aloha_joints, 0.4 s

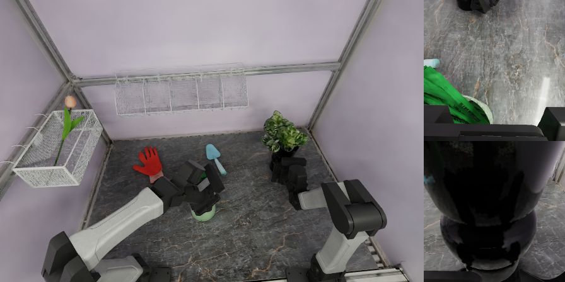R joints 7 104 33 47 9 4, 425 -276 20, 92 -5 -40, -5 -100 0, 73. L joints -41 74 59 -39 17 20, 209 75 151, 23 -59 -77, -92 -39 2, 37. Camera -96 43 858, 66 1 -75, 0 -100 -2
[-0.717, 1.288, 1.034, -0.684, 0.297, 0.350, 0.51, 0.121, 1.817, 0.579, 0.825, 0.156, 0.064, 0.98]

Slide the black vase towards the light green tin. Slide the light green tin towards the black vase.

[-0.722, 1.301, 0.990, -0.590, 0.270, 0.320, 0.51, 0.119, 1.815, 0.609, 0.832, 0.141, 0.046, 0.99]
